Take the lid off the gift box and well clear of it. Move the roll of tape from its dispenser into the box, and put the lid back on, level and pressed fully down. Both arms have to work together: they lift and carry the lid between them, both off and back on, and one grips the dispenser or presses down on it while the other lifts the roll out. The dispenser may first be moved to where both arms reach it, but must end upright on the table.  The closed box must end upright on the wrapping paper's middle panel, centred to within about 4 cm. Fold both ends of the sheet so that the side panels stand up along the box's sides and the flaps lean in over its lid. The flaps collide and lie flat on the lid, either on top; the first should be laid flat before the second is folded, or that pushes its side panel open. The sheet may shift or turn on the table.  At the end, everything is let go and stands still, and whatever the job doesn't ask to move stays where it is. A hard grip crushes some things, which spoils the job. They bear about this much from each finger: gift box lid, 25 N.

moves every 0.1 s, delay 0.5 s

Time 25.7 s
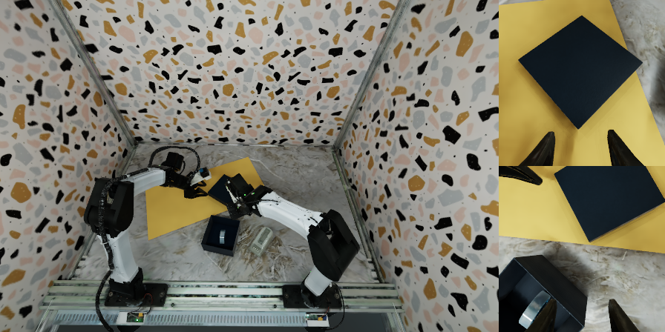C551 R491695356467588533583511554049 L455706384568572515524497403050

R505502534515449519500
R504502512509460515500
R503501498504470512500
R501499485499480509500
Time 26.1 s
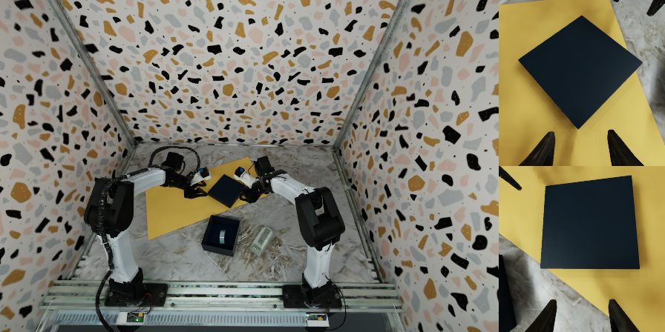C551 R499705380443580519548513587049 L455706384568572515524497403050

R498497483497488508500
R498498484495493506500
R499499488495496506500
R499499491496497505500
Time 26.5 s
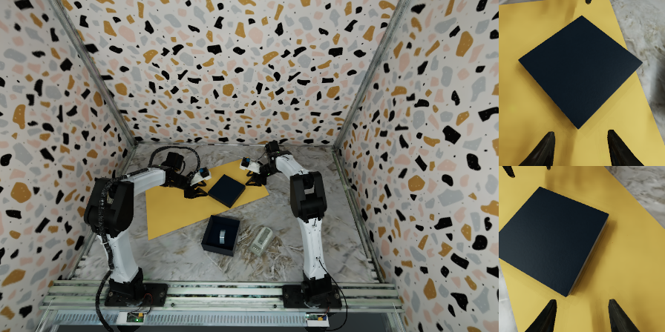C551 R502708398429570505507500600049 L455706384568572515524497403050

R499499493496498505500
R498500494496499504500
R499500497497500503500
hold
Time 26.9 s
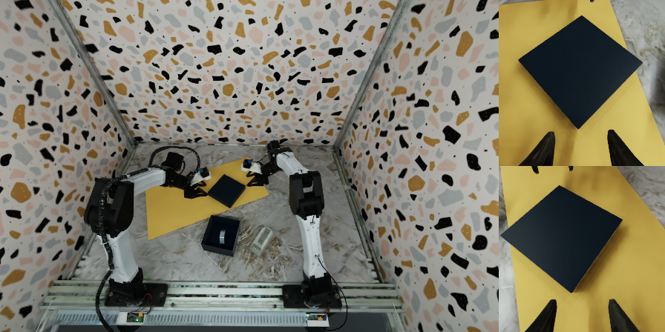C551 R503707397427568497495498600049 L455706384568572515524497403050

hold
hold
R502501501
hold
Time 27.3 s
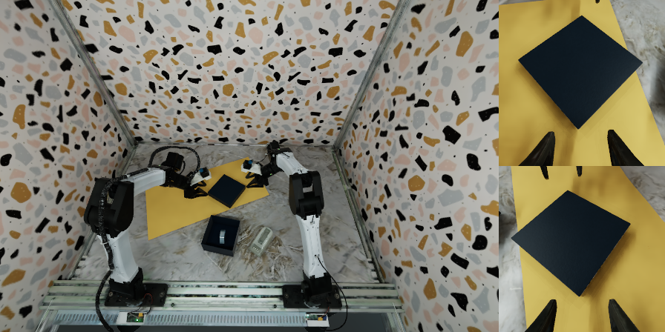C551 R502707395425565494492501600049 L455706384568572515524497403050

hold
hold
hold
R499505499 L501505501
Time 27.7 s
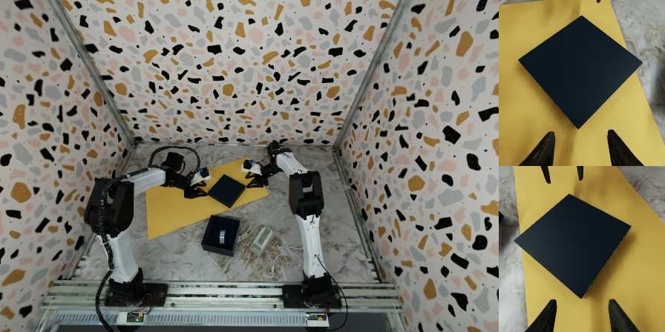C551 R502707394423564493492502600049 L455706384568572515524497403050

R497510498500501499500 L502509502500501500500
R494520495500503499500 L505519504500502500500
R491528492500504499500 L507529507500503500500
R488522494501504500500 L511532508
R482509499505503500500 L515528508500503500500
R479496504507502500500 L519515509502503499500
R478497500505501499500 L520507511503502499500
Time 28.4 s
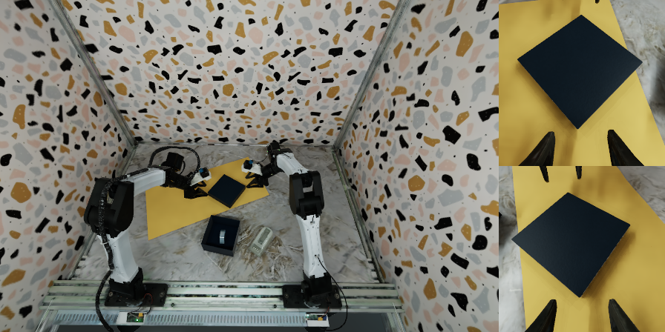C551 R502708394423564494493502600049 L455707384568572515524497403050

R482497499504501498500 L515503512503500499500
R488497498502501497500 L511502511
R489496495502500498500 L511500509503501498500
R487495494502499499500 L513498507503502497500
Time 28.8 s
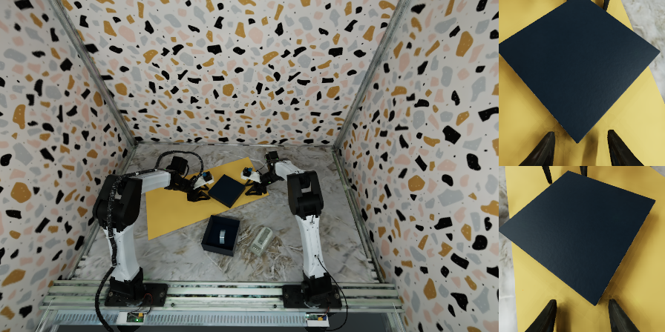C551 R500717391423563494496505600049 L458716384567573512523495403050

R484492491502497501500 L516494506504504495500
R481489488501496502500 L519490505505506493500
R479485487501495503500 L521485504505506492500
R478481486501494504500 L522481504506507492500
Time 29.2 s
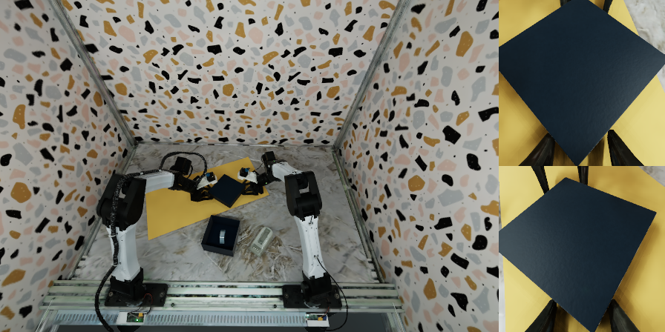C551 R497718392422563496497504600049 L460716386567573513523496403050

R478474487502494504500 L522474504506507491500
R478466489503494505500 L522468504506507491500
R478453489503495505500 L522456502505507491500
R478440490504495505500 L522443502506507492500
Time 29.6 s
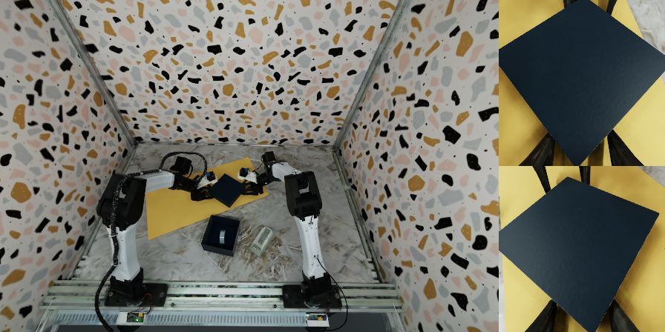C551 R497718392422562496498504600049 L460716387567573515523498403050

R478425490505495505500 L522429502507507492500
R478417490505494505500 L523421501507507491500
R478420476504492506500 L522426488507505492500
R478428462502490507500 L522435473505503493500
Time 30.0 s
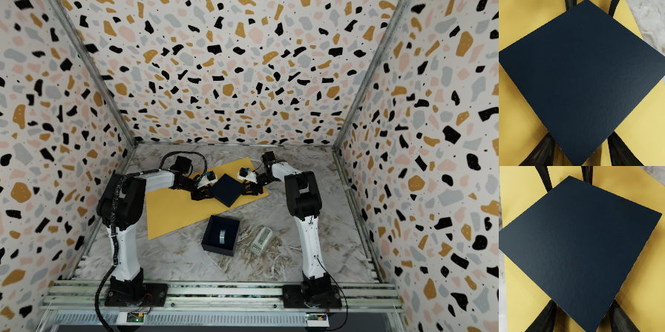C551 R497717391422563495497505600049 L461715387567573514523498403050

R480444445503487507500 L523449454507500494500
R481458436505485509500 L524462443509498495500
R482472429506484510500 L524474438510495495500
R484476432509484511500 L524477442512494494500
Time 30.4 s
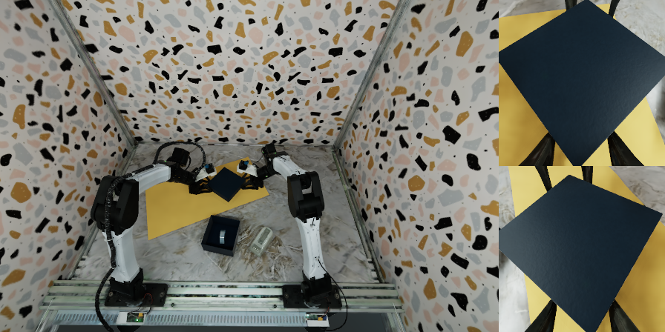C551 R496704392422563496497503600049 L460702388567572515523499403050

R484476437512484512500 L524477446513492493500
R484475439514483513500 L523475450514490492500
R484475440514483514500 L521476450513489492500
R484476439513483514500 L520477449512488492500
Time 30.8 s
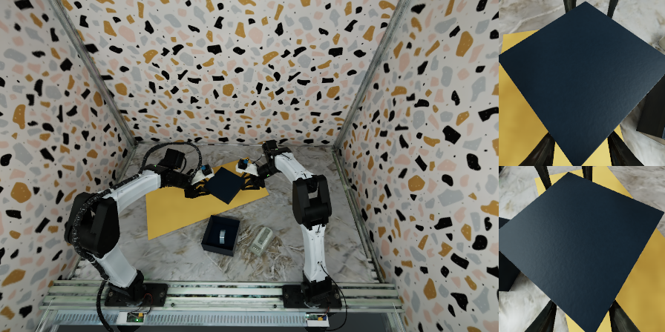C551 R496693379423563490491504599049 L461690373565572522528503404050

R484476438512483514500 L519478449510486492500
R485476437512483514500 L519478449509485491500
R485481445511485515500 L517484458508485491500
R484487452511486515500 L515490467507485491500
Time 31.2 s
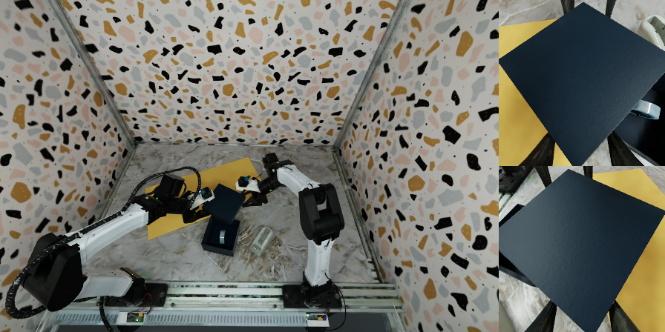C551 R497693360424563484480501598049 L463690349561573532537510408050

R483490469509489515500 L515493488506487491500
R483489481507491514500 L515492503506489490500
R483484489506493514500 L515486512505492489500
R485481489504494513500 L517481512505495488500
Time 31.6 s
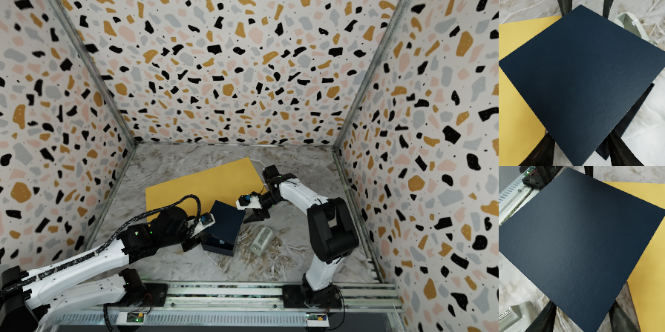C551 R498692342425562479468493594049 L465689327556571543545518412050

R487482487502494511500 L518476511506497487500
R488482486501494510500 L519475510506497487500
R489482486501494510500 L519475510506497487500
R489482486501494510500 L519475510505498486500
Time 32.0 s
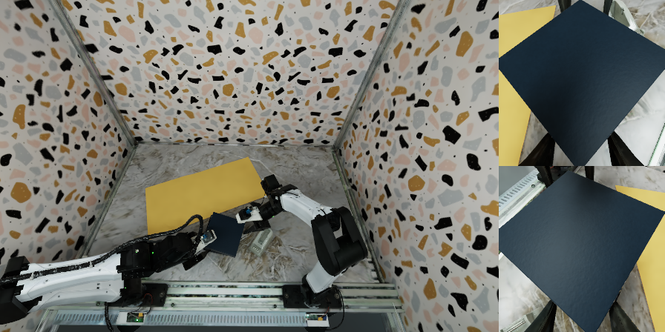C551 R497695335424561479463486592049 L465693319550571549550522416050

R489482485500494509500 L519475510505498486500
R489482485500495509500 L519475510505498486500
R489483485500495509500 L520475509505499486500
R490484486500495509500 L520475509505499487500
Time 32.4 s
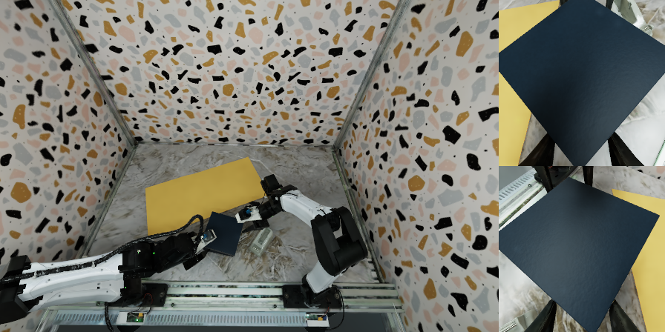C551 R496695336423560480463482591049 L464694319548572550552523418050

R490486486499495508500 L520475509505499487500
R490486485498495508500 L520475508505499487500
R490486485498495508500 L520475509505499487500
R490488488497494508500 L521475509505497488500
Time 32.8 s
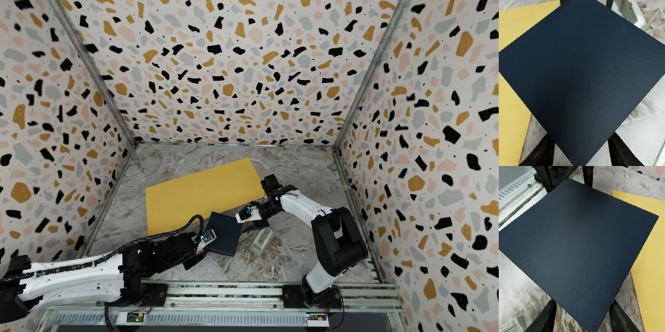C551 R496695336422560481463481591049 L464694319548572551552523418050

R491490491496494508500 L522474509505496490500
R492499491496494509500 L522482508505495490500
R492508491496494509500 L522488509506496489500
R487504497497495509500 L518482515507497486500
R482499502498495508500 L515476520508499483500
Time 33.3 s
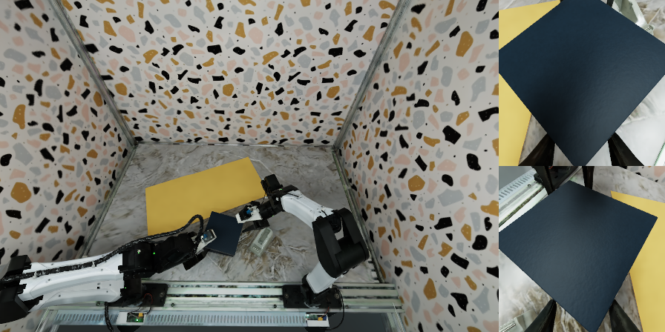C551 R496694336422560481463480591050 L464694319548572551552523418050

R479494506498496507500 L512471525508500483500
R477490508499496506500 L511468528508501484500
R480493504496496503500 L513469526507502483500
R484497500492497499500 L515471523505503483500
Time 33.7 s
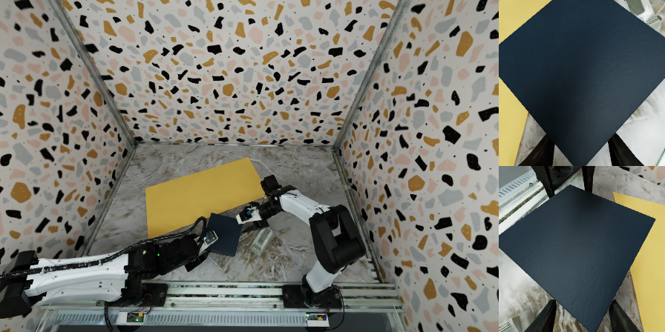C551 R496697336422558479460479590050 L464697319544574552554525420050

R486500496489497497500 L517473520504503482500
R488501493487497496500 L519473519503504481500
R490502491487497496500 L521476517502504482500
R491502490487497495500 L521478516502504483500
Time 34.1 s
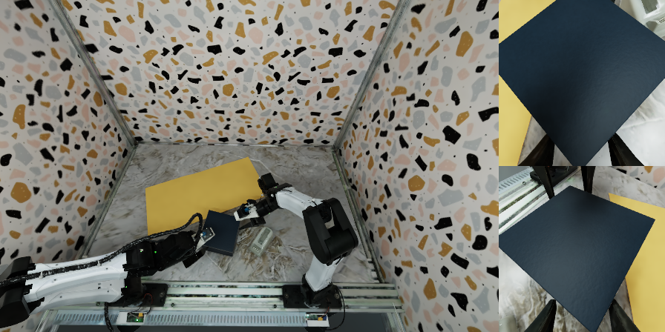C551 R492698341420557478460478589050 L461698323544573552556523420050

R492503489488498495500 L522480516502504484500
R491504489488498495500 L521482516503504484500
R492506488488498495500 L521483516503504483500
R492507488488497495500 L521482516504504483500
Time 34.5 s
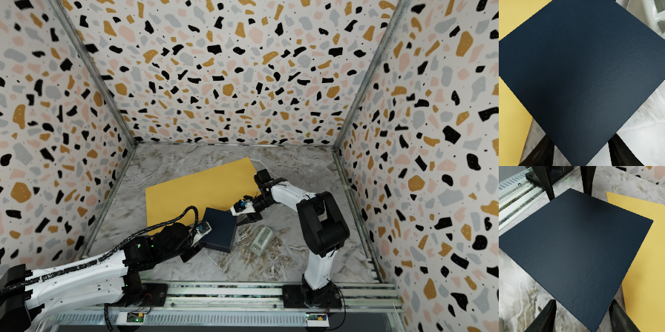C551 R490698344422557475459483590050 L459700326546574549558517420050

R493513487490497496500 L522483516506504484500
R495519485491498496500 L523484516508503485500
R495520484493498497500 L522485515509503486500
R495521484493498497500 L522485516509503486500
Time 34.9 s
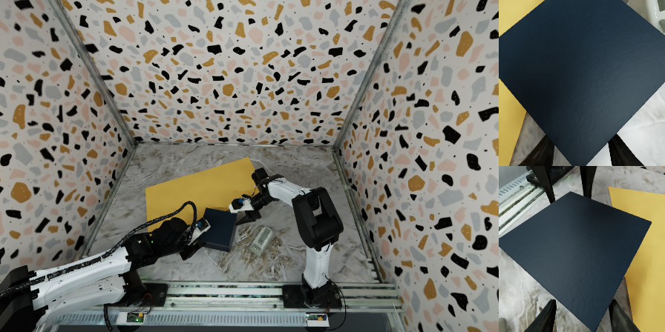C551 R489700345424558471458492591050 L458703327549576543558508419050

R494518484493497498500 L522483515508503487500
R494515483493497498500 L521481515508503488500
R494511483493497498500 L521479514508503488500
R493510483494497498500 L521479514509503488500
